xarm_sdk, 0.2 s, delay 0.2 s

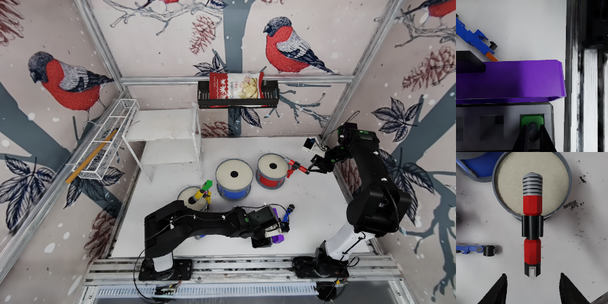R 355 -316 223, 25 39 -89, 85 -53 1, 50. L 102 -98 72, 3 -49 -87, -100 -5 -1, 11. Camera -124 59 879, 65 -1 -76, -1 -100 0
right.set_servo_cartesian([354.6, -315.9, 222.6, 179.6, -27.5, 58.0])
right.set_gripper_position(455)
left.set_servo_cartesian([101.8, -98.4, 71.8, -179.6, -29.3, -87.4])
left.set_gripper_position(102)

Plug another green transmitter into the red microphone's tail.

right.set_servo_cartesian([354.5, -315.9, 222.7, 179.6, -27.5, 58.0])
right.set_gripper_position(459)
left.set_servo_cartesian([104.9, -101.0, 112.1, -179.0, -29.3, -86.9])
left.set_gripper_position(0)
